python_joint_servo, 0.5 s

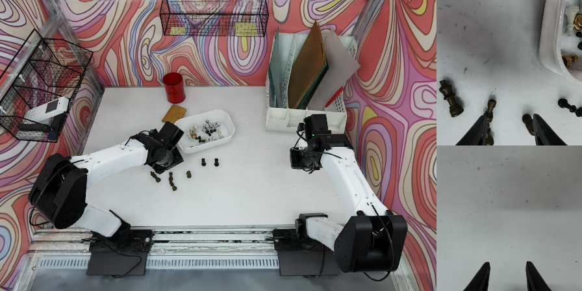R joints 1 61 49 -58 0 1, 228 -299 136, 33 0 -94, 0 -100 0, 37. L joints -35 83 50 -38 -11 -60, 265 154 80, 37 -3 -93, 43 -88 20, 50. Camera -196 -28 879, 56 1 -83, 0 -100 -1
right.servo_j([0.024, 1.073, 0.851, -1.008, 0.005, 0.012])
right.gripper.move(0.037)
left.servo_j([-0.617, 1.440, 0.865, -0.655, -0.195, -1.056])
left.gripper.move(0.050)

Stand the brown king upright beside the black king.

left.servo_j([-0.067, 1.848, 1.169, -1.220, 0.343, -0.748])
left.gripper.move(0.052)
